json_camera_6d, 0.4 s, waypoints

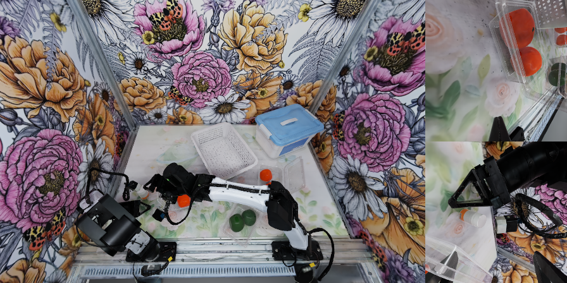R -235 200 724, -85 24 47, -51 -61 -61, 84. L -287 294 799, 65 18 73, 75 -28 -60, 0. Camera 886, 1 -64 -77
{"right": {"position": [-0.235, 0.200, 0.724], "rotation": [-0.143, 0.757, -0.637, -0.512, -0.607, -0.607], "gripper": 0.084}, "left": {"position": [-0.287, 0.294, 0.799], "rotation": [-0.094, -0.944, 0.315, 0.750, -0.275, -0.602], "gripper": 0.000}}

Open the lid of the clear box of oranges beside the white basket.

{"right": {"position": [-0.240, 0.203, 0.723], "rotation": [-0.140, 0.756, -0.639, -0.512, -0.608, -0.607], "gripper": 0.085}, "left": {"position": [-0.287, 0.294, 0.799], "rotation": [-0.094, -0.944, 0.315, 0.750, -0.275, -0.602], "gripper": 0.000}}
